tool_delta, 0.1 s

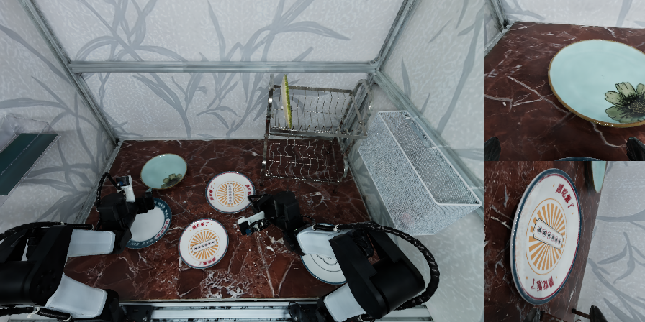R 39 706 390, -61 44 66, -25 -90 36, 40. L -394 714 432, -14 41 90, 99 0 15, 94. Camera 799, 0 77 64, 100 0 0

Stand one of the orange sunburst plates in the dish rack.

R504482504504500494501 L500500500
